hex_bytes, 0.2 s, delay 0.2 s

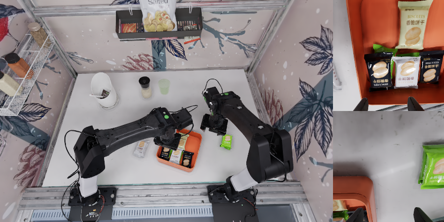R 197 766 351, 1 100 -3, 94 -2 -34, 60. L -6 755 283, 4 100 4, 94 -3 -33, 47. Camera 866, -2 85 52, 100 2 0

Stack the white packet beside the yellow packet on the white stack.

7FE7FA8018028017F955281385B7FE8037E58027AF
